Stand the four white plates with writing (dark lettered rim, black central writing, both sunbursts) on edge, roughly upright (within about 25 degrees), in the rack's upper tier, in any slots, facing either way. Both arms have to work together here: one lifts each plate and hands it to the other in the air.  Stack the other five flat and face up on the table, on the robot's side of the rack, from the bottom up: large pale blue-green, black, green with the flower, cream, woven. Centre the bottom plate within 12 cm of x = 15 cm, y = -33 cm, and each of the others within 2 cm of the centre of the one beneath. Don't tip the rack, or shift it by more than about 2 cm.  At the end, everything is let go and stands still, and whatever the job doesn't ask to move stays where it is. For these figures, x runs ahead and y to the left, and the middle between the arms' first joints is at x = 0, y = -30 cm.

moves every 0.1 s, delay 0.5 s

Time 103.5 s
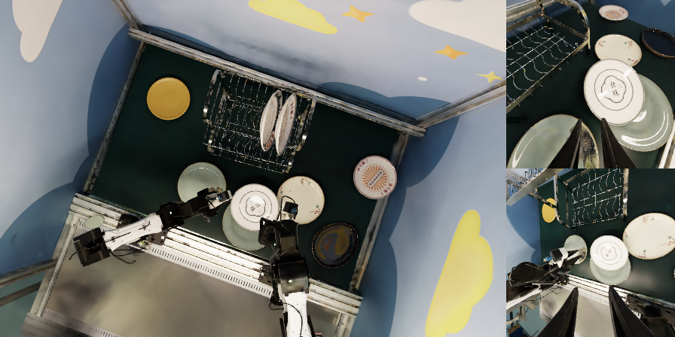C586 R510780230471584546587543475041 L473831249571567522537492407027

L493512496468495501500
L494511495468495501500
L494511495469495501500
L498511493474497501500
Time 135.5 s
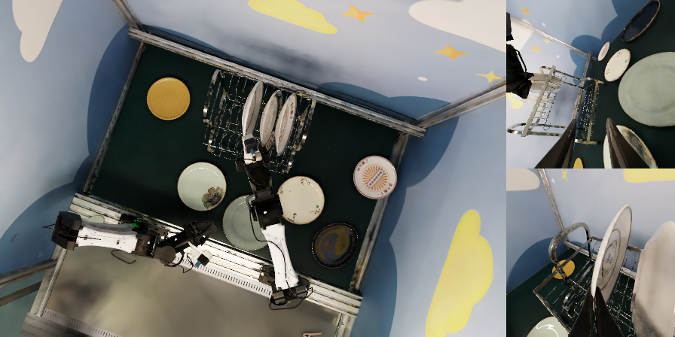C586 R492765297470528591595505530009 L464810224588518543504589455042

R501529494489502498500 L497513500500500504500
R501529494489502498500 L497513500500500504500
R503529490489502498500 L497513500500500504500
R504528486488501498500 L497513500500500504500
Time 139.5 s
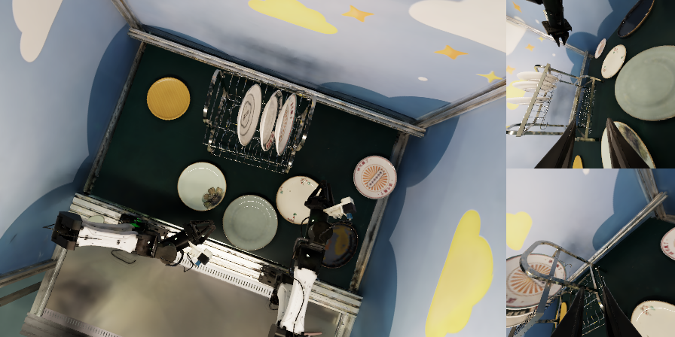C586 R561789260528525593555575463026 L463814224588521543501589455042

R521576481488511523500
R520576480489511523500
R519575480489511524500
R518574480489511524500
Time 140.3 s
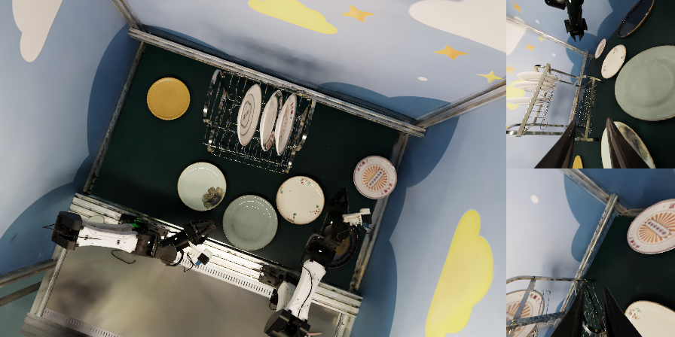C586 R582807254541534584524585454026 L463814224588521543501589455042

R513575476490512526500
R511573476490511525500
R512571477491511525500
R511565480492511524500
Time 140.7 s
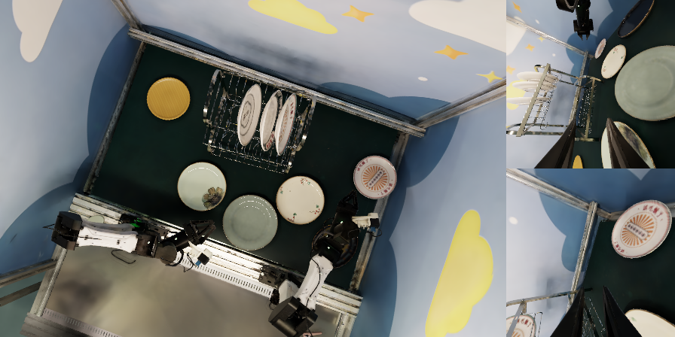C586 R592818252546541579506587452026 L463814224588521543501589455042

R508559483493510522500
R501549485493508519500
R497546489493505517500
R495544491493504515500
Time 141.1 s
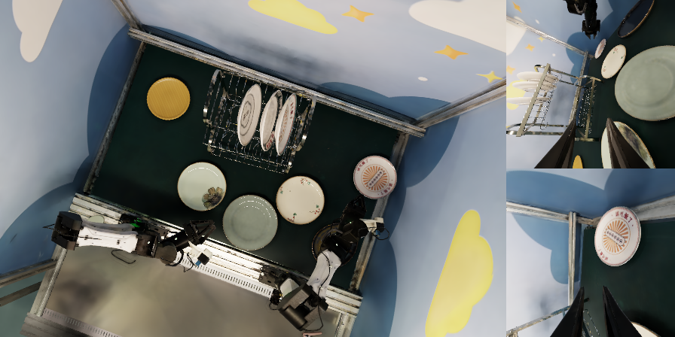C586 R601830247548549573488586450026 L463814224588521543501589455042

R494546492493504515500
R491546490492503515500
R490544490492503514500
R490541489492503514500
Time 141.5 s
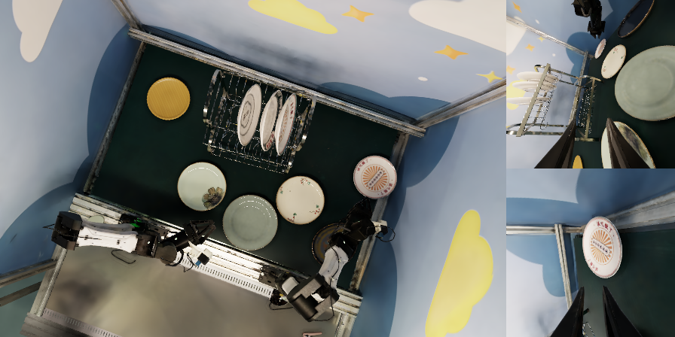C586 R608837246549553569476584452026 L463814224588521543501589455042

R489541490492503513500
R488541490492502513500
R488542490491502513500
R486541489491502513500
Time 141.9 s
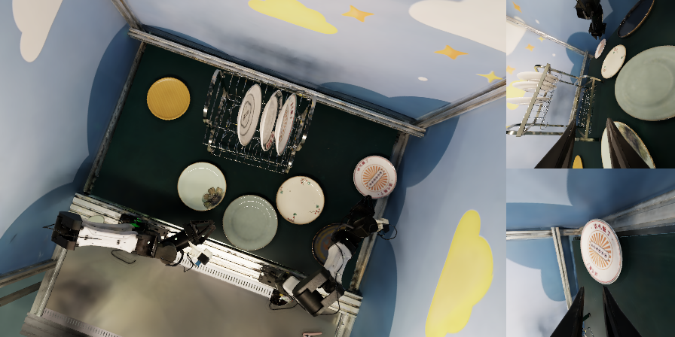C586 R611841248549554569474584453026 L463814224588521543501589455042

R484539488491502513500
R483538486491502513500
R482538486491501513500
R482538486491501513500
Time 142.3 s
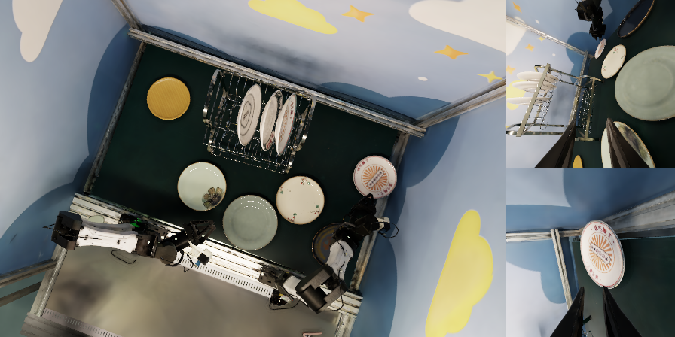C586 R612842250549554569473584453026 L463814224588521543501589455042

R482538486491501513500
R482538486491501513500
R482539486491502513500
R482537486491502513500
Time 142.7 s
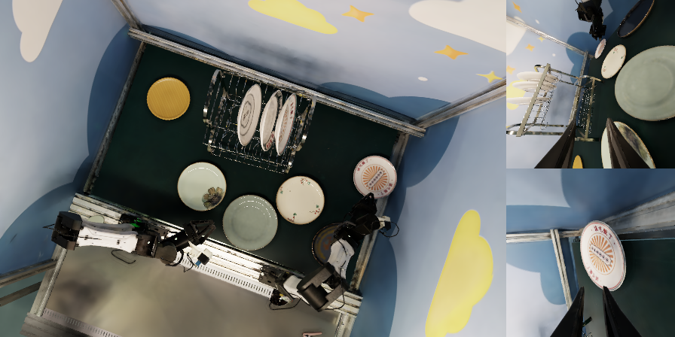C586 R613842250549553569473585454026 L463814224588521543501589455042

R482535486491501512500
R483534486491501512500
R483534486491501512500
R482534486491501512500
R482534486491501512500
R482534486491501512500
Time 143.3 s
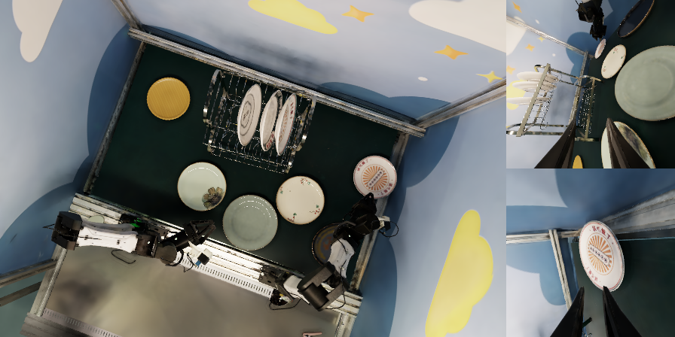C586 R613843250549554569472584454026 L463814224588521543501589455042

R482534487491501512500
R482534486491501512500
R483533486491501511500
R485531487492501510500
R485530487492500510500
R485530487492500509500
R485529487492500509500
R484529488492500509500
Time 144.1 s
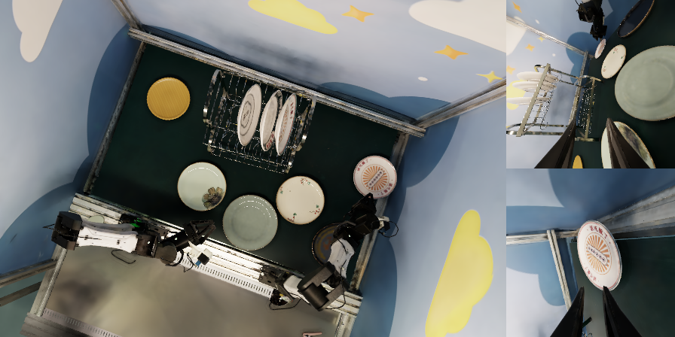C586 R612844250548555568470583453026 L463814224588521543501589455042

R484529488492500509500
R484529488492500509500
R485529488492500509500
R485529488492500509500
R487527489493500508500 L501500500
R488523490494500507500
R488521490494500507500
R489520491494500507500
R489520491494500507500
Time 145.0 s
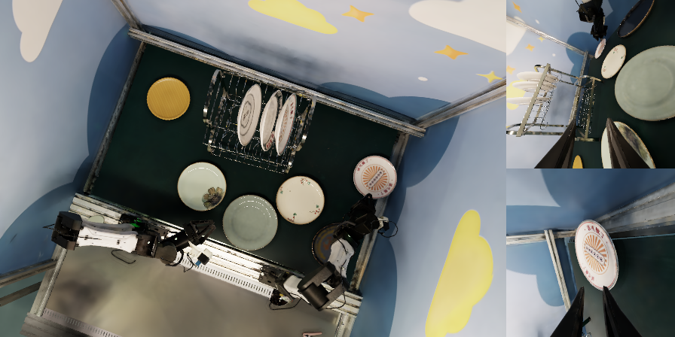C586 R612846249547557567469582452026 L463814224588521543501589455042

R489519491495500506500
R489518492495500506500
R489518492495500506500
R490518492495500506500
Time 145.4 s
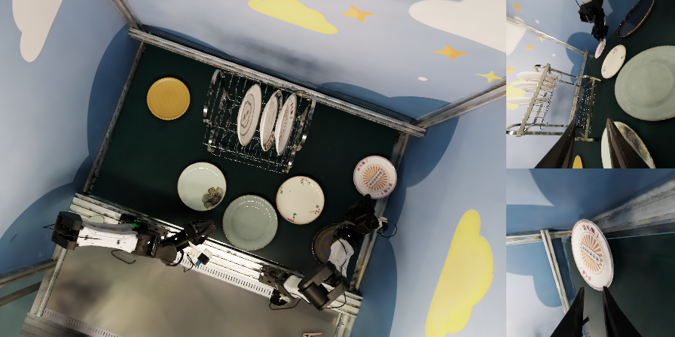C586 R611847249547558567468581451026 L463814224588521543501589455042

R490518492495500506500
R490518492495500506500
R490518492495500506500
R490518492495500506500
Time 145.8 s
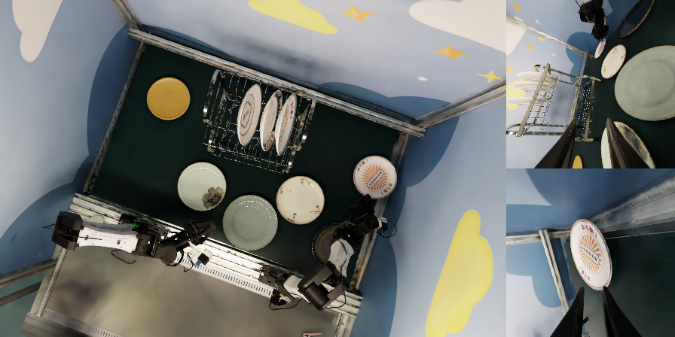C586 R611847249546559566468581451026 L463814224587521543500589455042

R490518492495500506500
R491516493496500505500
R493512494497500504500
R496507497498500503500
R498503499
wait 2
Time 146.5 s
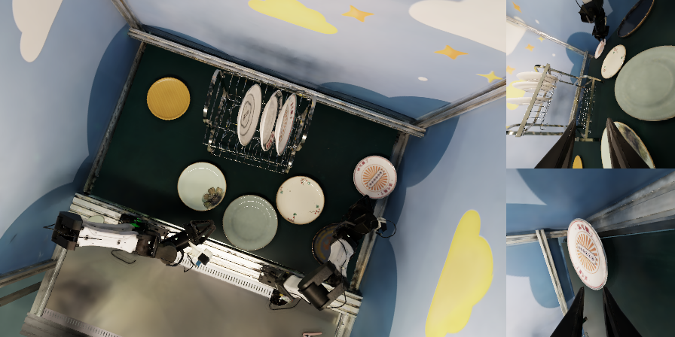C586 R609850247545562565465579449026 L464814224588521543501589455042

hold
hold
hold
hold
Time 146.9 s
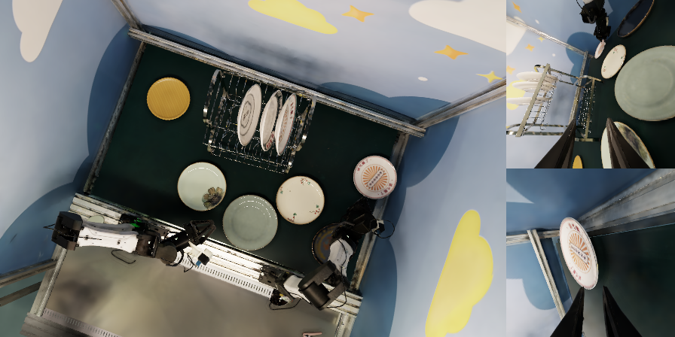C586 R608852246543564564464577448026 L464814224588521543501589455042

R504503503501501499500
R506507506
R510511512502500497500
R514509516503500496500
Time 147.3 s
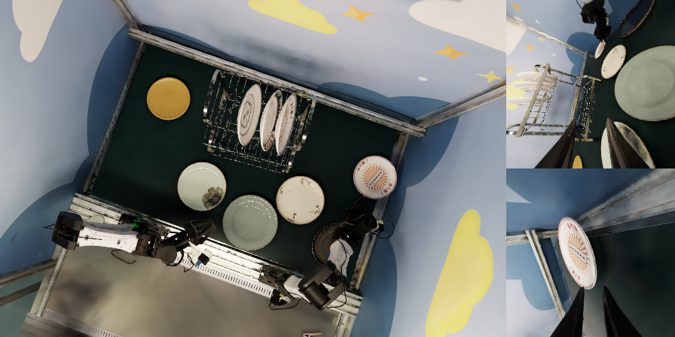C586 R608852246543564563463577447026 L464814224588521543501589455042

R517503521504500494500
R518498523505500494500
R513500518503500496500
R510502513502501497500
R506502508
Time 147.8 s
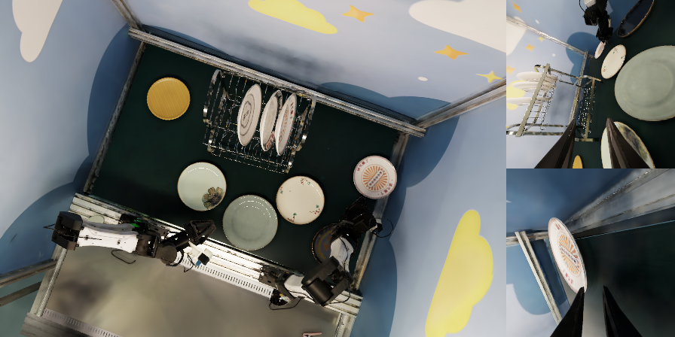C586 R609859247541567562461574446026 L464814224588521543501589455042

R503502505
R502503502
R501503501
R501503501498501499474
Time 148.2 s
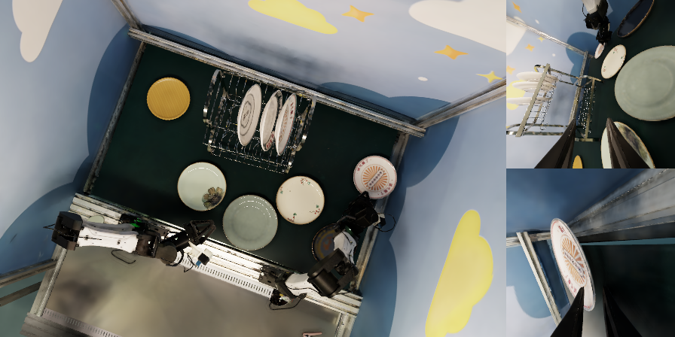C586 R613859252544562565464578449026 L464814224588521543501589455042

R501503501498501499474
R501501501499501499491
R499506498
R499506498497501501500
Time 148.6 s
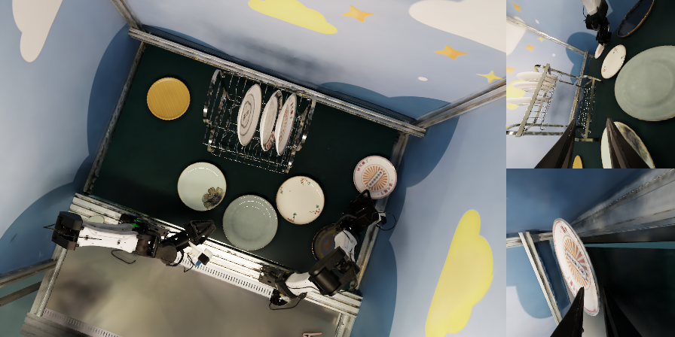C586 R614859253544561566464579450026 L464814224588521543501589455042

R499506498497501501500
R499506498497501501496
R499506498497501501496
R499506498497501501496
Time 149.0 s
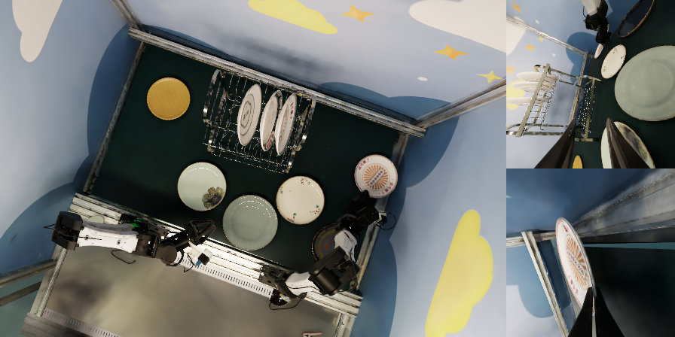C586 R614859254545560566466580451005 L464814224588521543501589455042

R499506498497501501496
R499500497498501500496
R499495497500501500496
R499481497503500498496
R499467497505500496496
R498452497508500494496
R499440497511500492496
R502443501512500491497
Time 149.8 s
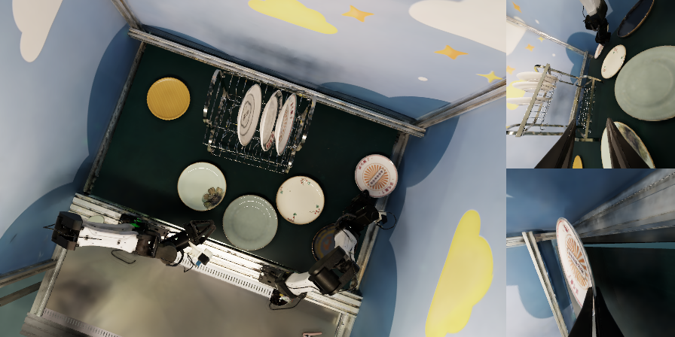C586 R614858255545560566466580451005 L464814224588521543501589455042

R498436503512496489497
R492429503512492487497
R492431503512491487497
R485431503511487486497
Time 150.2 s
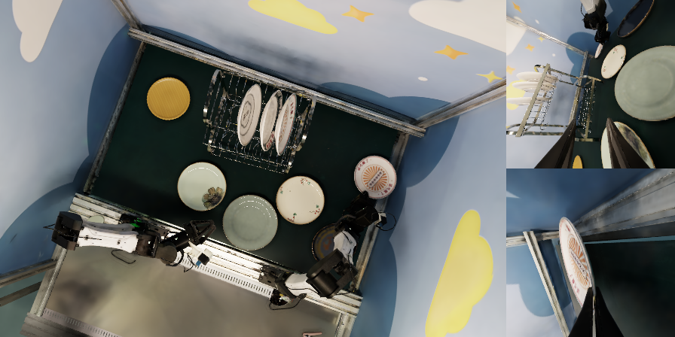C586 R612855252544562565464578450004 L464814224588521543501589455042

R478436501509484486497
R470441496506481487497
R467441495505480488497
R466441496505479488497
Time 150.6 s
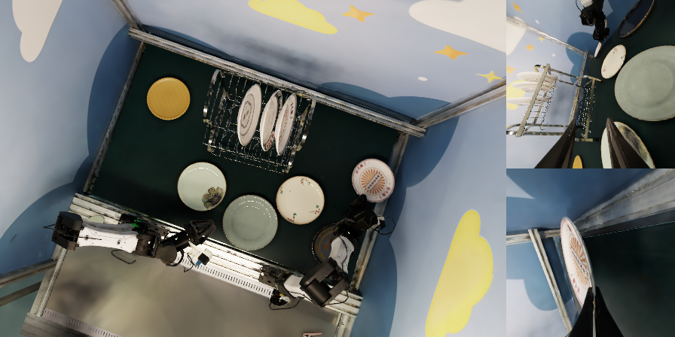C586 R608848249543562566465579449004 L464814224588521543501589455042

R465444495505479488497
R462448494504478489497
R460451493504478490497
R460452493504478490497
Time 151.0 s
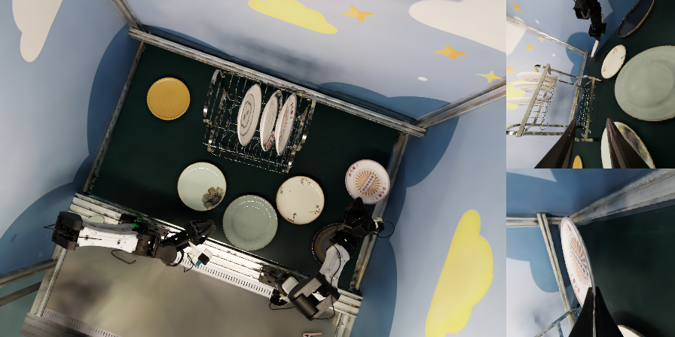C586 R600839246536562570474578443004 L464814224588521543501589455042

R460451494504477490497
R459448495505477490497
R460445497505476490497
R460442498506476489497
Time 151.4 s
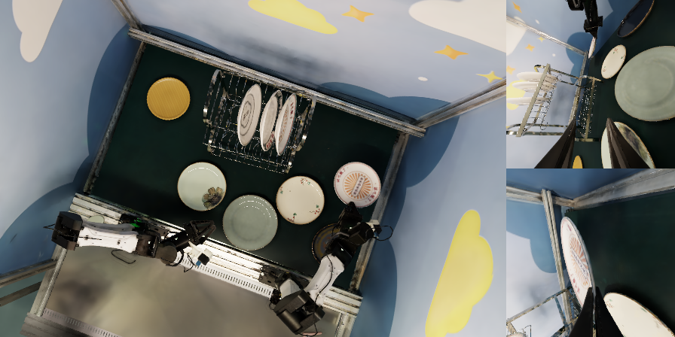C586 R589830241526565572486576437004 L464814224588521543501589455042

R460442497507476490497
R459446496507477491497
R458448494506477492497
R456449494506477492497
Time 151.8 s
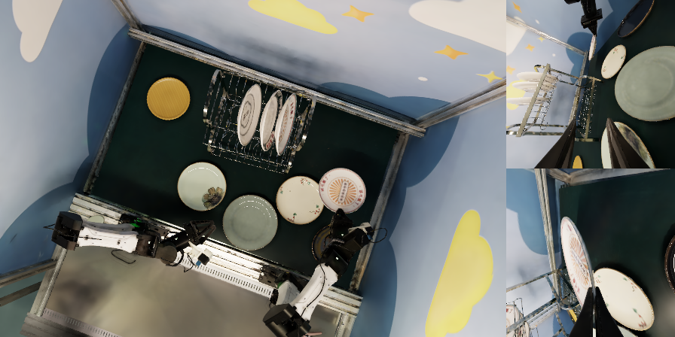C586 R577825236513570570497571429004 L464814224588521543501589455042

R456450493506477492497
R456451492506478493497
R456452491506478494497
R456453491506479495497
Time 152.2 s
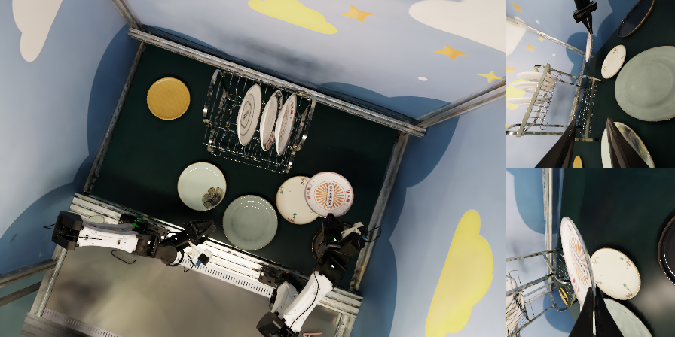C586 R565816232503574568513567427004 L464814224588521543501589455042

R454458492506478495497
R452462494505478495497
R456468495505481495497
R458476501505482495497
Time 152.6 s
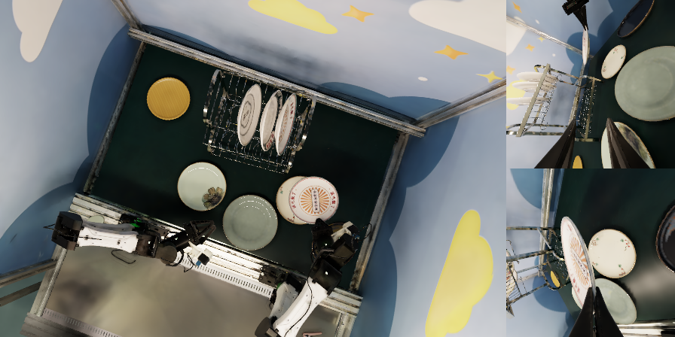C586 R553808228492578562529562427004 L464814224588521543501589455042

R459483506505484496497
R460486510506485497497
R460487514506486498497
R461488518506487498497
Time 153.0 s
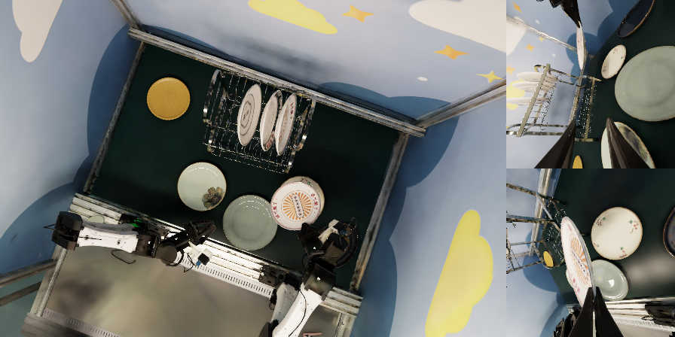C586 R539801225480581555545557432004 L464814224588521543501589455042

R461488520506488499497
R464486521507489500497
R470484522509491501497
R474482522511493502497
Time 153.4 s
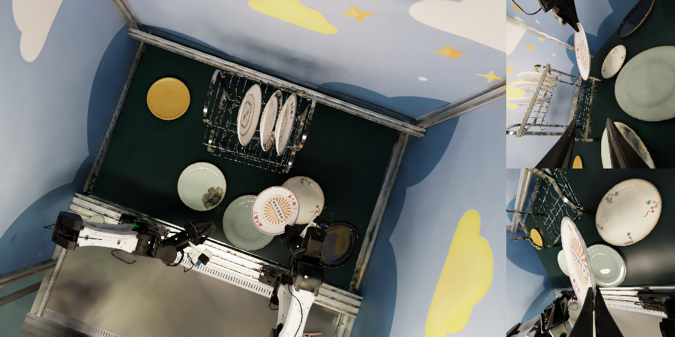C586 R525803223473586544561550438004 L464814224588521543501589455042

R477481520511494503497
R479480519512495504497
R483479518512496504497
R484479518512497505497
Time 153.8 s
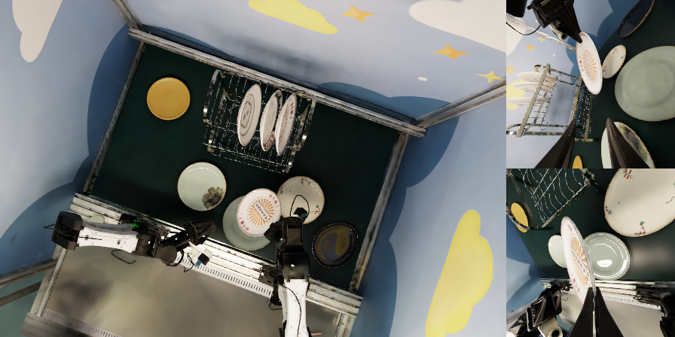C586 R513807225471590532572543445004 L464814224588521543501589455042

R485479517511497505497
R484479517511497505497
R484479517511497505497
R484479516511497505497
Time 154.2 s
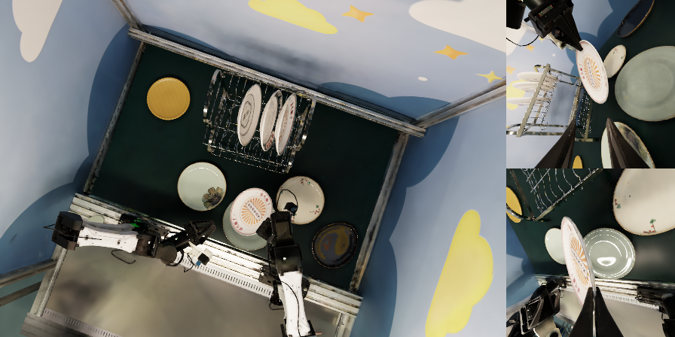C586 R508808226470591528576540449004 L464814224588521543501589455042

R487479516512498506497
R490479515512498506497
R491478515512499506497
R492478514512499506497
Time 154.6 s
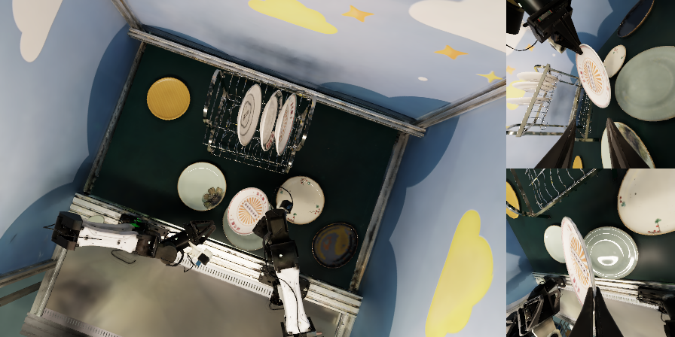C586 R505809227470592526578539451004 L464814224588521543501589455042

R492478514512499506497
R492478514512499506497
R492478514512499506497
R492478514512499506497
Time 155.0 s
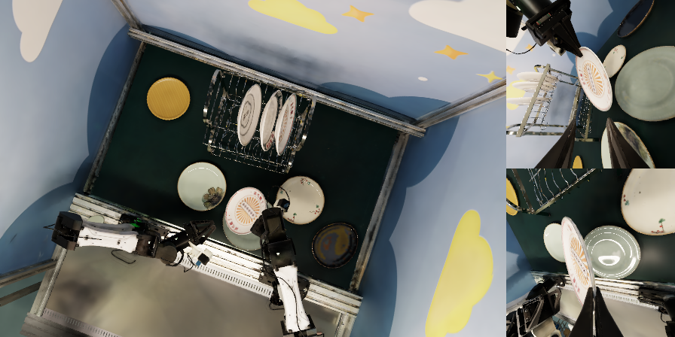C586 R504809227470592525579538452004 L464814224588521543501589455042

R492478514512499506497
R492480513511499506497
R493483509509499506497
R495488505506500504497
R496491502504500503497
R497492501503500503497
R497492501504500503497
R497493501503499503497
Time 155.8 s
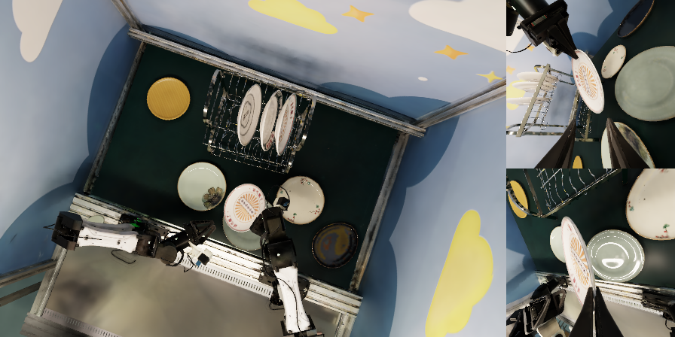C586 R503806231468589531578544455004 L464814224588521543501589455042

R497493501503499503497
R497493501503500502497
R498493502503500502497
R498493502503500502497
R498493502503500502497
R498494501503500502497
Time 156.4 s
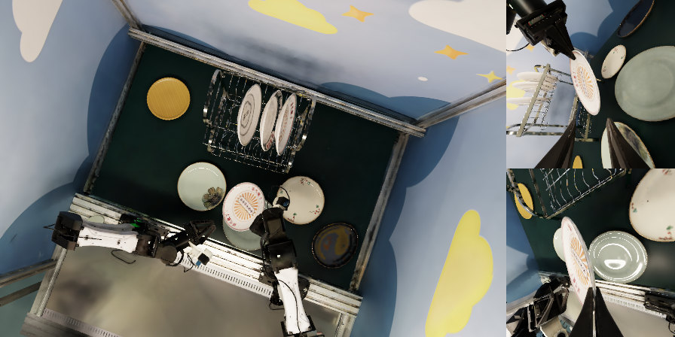C586 R503805231467589532578544455004 L464814224588521543501589455042

R498494501503500502497
R498494501503500502497
R498494501503500502497
R498494501503500502497
R498495501503500502497
R498496501
R498498501
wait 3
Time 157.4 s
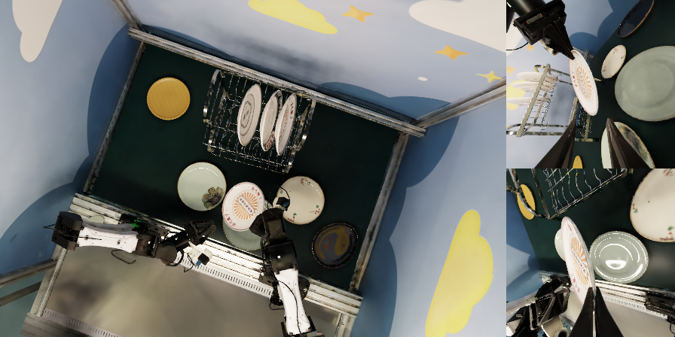C586 R503804231467588534577546456004 L464814224588521543501589455042

L508505505499502498500
L516509509497504497500
L514508509498504497500
L515510505498505497500
L514507502498506496500
L514507504498504496500
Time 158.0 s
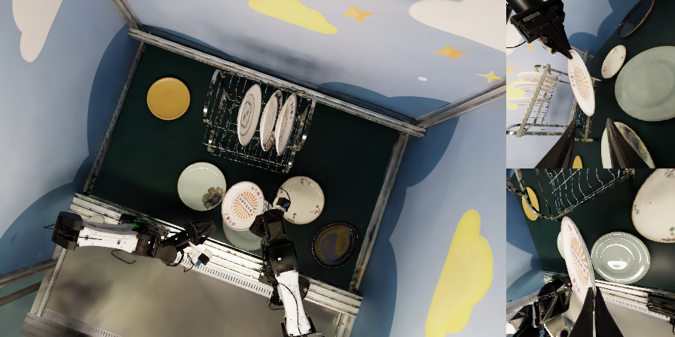C586 R502803231466587535577547456004 L464814224588521543501589455042

L511508505498504497500
L509505502499504496500
L507503502499503497500
L506504501
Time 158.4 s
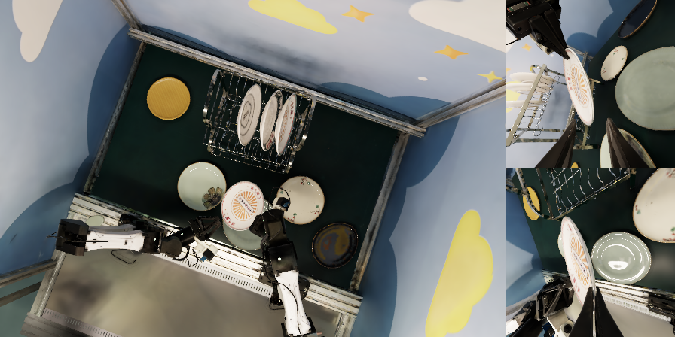C586 R502803231466587535577548457004 L470816228589521541501588453042

L506504503
L507503504
L506502504
L505498502
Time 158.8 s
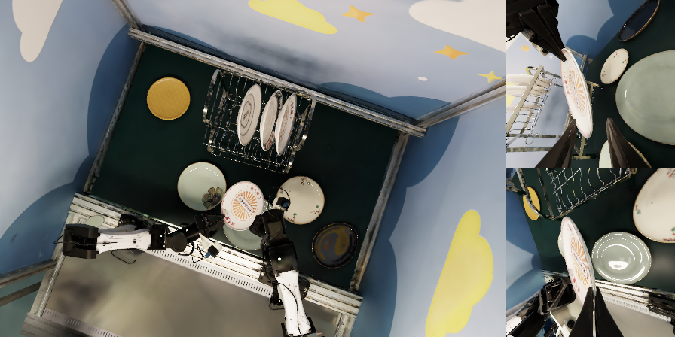C586 R502803231465587535577548457004 L474818229590520538502587451042

L503495501
L502495501500500497460
L501496502500500498460
L500498502500499499481
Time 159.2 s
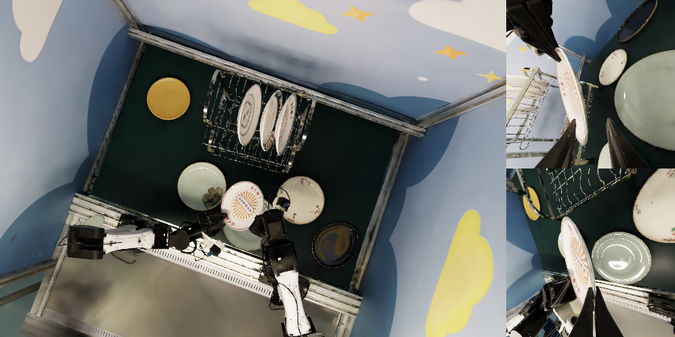C586 R502803231465587535577548457004 L475820230590521537500587451042

L500502500
L500502500
hold
L500502501
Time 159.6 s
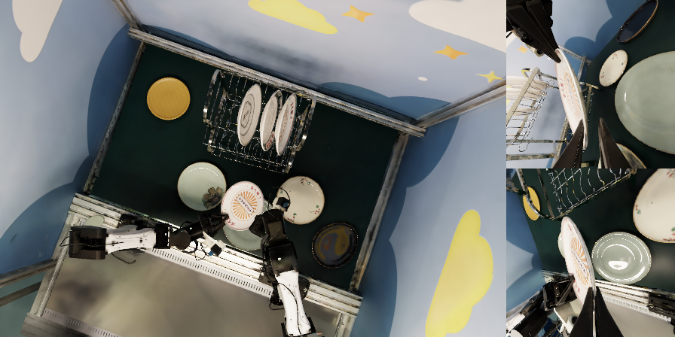C586 R502803231466588534577547456004 L476819230591519537502587451005

L500502501
L500502501
L500502501
L500502500
hold
L500502500
L500502501
L500502501
L500502500
L500502500
L500502500
L500502500
L500502500
L500502499
L500502499
L500502499
L500502500
L500502500
L500502500
L500502499
L500502499
L500502499
L500502500
L500502500
L500502499
L500502499
R500500500500499500539 L500502499
R500500499500499500539 L500502499
R501501498499500500525 L500502499
R505505495496502497500 L501495500500500497496
R506505494496502497500 L501494500501500497496
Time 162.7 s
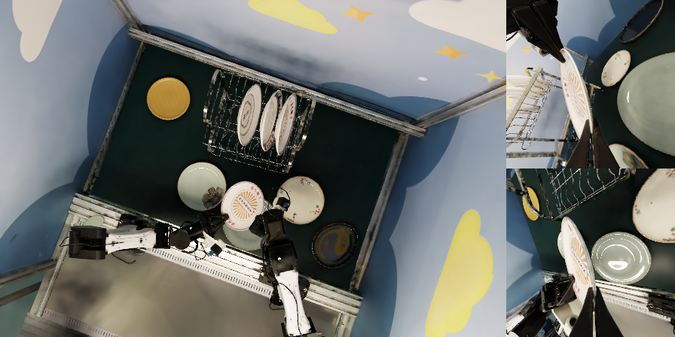C586 R502803231466587535577547456004 L476818231591518538503587451005

R506505494496502498500 L501494500501500497497
R508499492496502498500 L501494500501500497497
R510494490496503498500 L501494501501500497497
R512487486496502498500 L501494501501500497497
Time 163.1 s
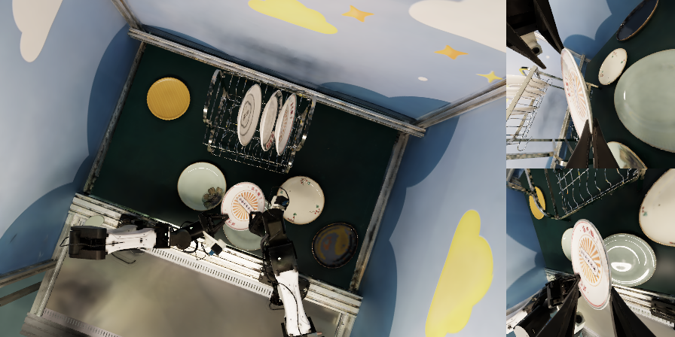C586 R501802233463585537576551460042 L476820230590521538500587450005

R514482484496503498500 L501494500501501497497
R515481483496503497500 L501495500501501497496
R516488481494503496500 L501491500501500496497
R517496479492503495500 L501485502501499493496
R517501479491504495500 L502482502501499492497
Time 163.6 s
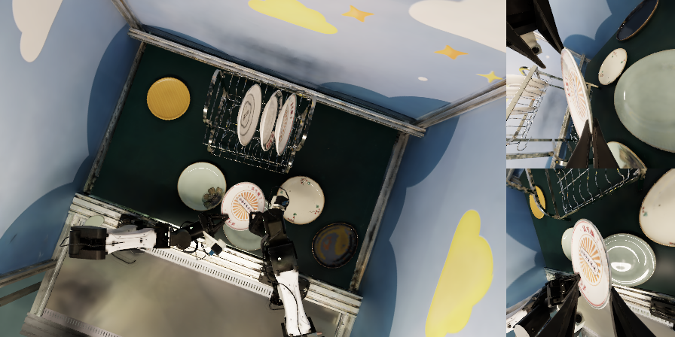C586 R501801232462585536577551461042 L476820230590521538500587450005

R516502480491504494500 L502480502501499491497
R516501481491504494500 L502480502501499491497
R516499481492504495500 L502479502501499490497
R517500482492505495500 L503479502501499490497
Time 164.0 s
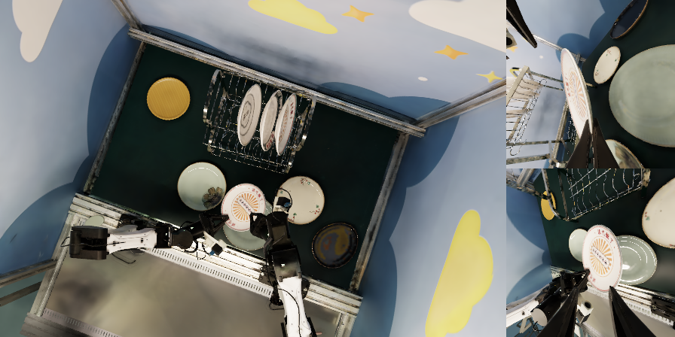C586 R502793232460582540576554464042 L475824230589527536494586450005

R516504482491505495500 L503478502501499490497
R514505483491504495500 L503478502501499490497
R513507484491504495500 L503478502501499490497
R512507485491504495500 L503478502501499490497
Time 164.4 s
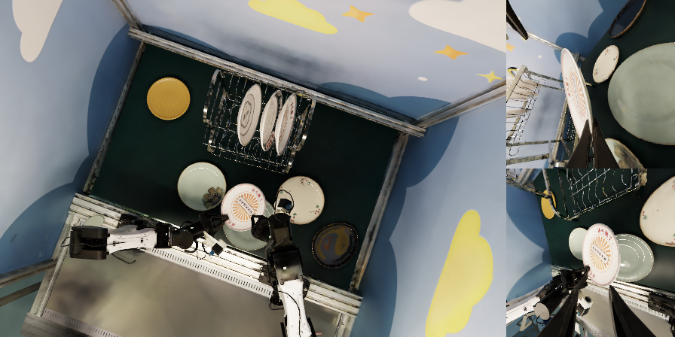C586 R503791231460583539576554464042 L475825230589527536494586450005

R513508486492504495500 L503478502501499490497
R513508487492505495500 L503479502501499490497
R513508487492505495500 L502479502501499490497
R512508487492505495500 L502482502501499491497
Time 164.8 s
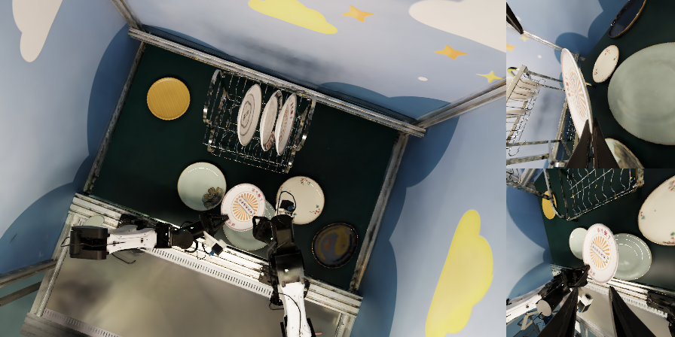C586 R503789230460583539576554464042 L475825230589527536494586450005

R512508487492505495500 L501485502501499493497
R512508487492505495500 L501486502501499494497
R512508487492505495500 L500487502501499494497
R512508487492505495500 L500487502500499494497
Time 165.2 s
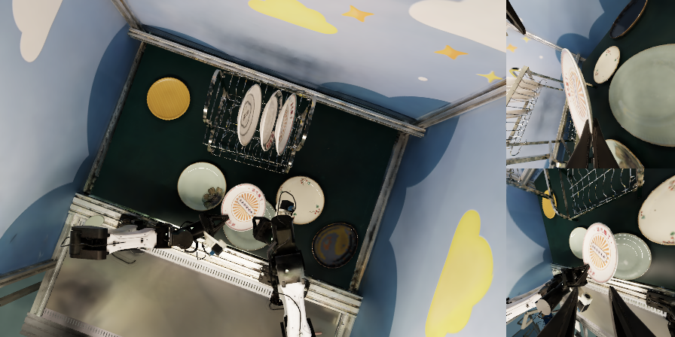C586 R504789230459583539576554464042 L476823230590525536495587450005

R512508488492505495500 L500488502500499494497
R510506490493504496500 L500488502500499494497
R507505492495503497500 L500488502500499494497
R505505494496502498500 L500487502500499494497
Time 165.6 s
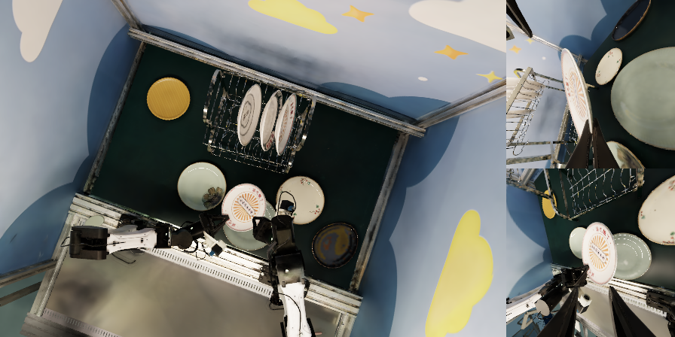C586 R504790229459583538576554464042 L476822230590524536496587451005

R504505495496502498500 L500488502500499494497
R504505495496502498500 L500489502500499494497
R504505495496502498500 L500489502500499495497
R504505495496502498500 L500490502500499495497
